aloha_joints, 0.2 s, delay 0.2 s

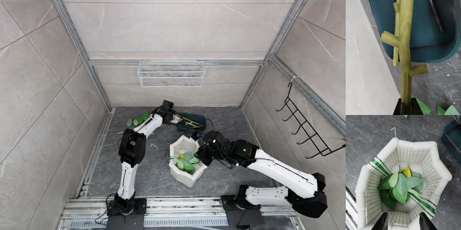R joints 56 67 71 -58 6 7, 184 -68 249, 41 44 -80, 72 -69 -1, 37. L joints -26 123 103 -28 1 94, 519 49 134, 58 -31 -75, -65 38 -66, 9. Camera -127 77 902, 65 -3 -76, -4 -100 1
[-0.461, 2.149, 1.794, -0.493, 0.017, 1.638, 0.10, 0.970, 1.167, 1.233, -1.006, 0.099, 0.129, 0.40]

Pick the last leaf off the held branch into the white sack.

[-0.556, 2.337, 2.027, -0.530, -0.238, 1.571, 0.00, 0.970, 1.168, 1.233, -1.006, 0.099, 0.129, 0.41]
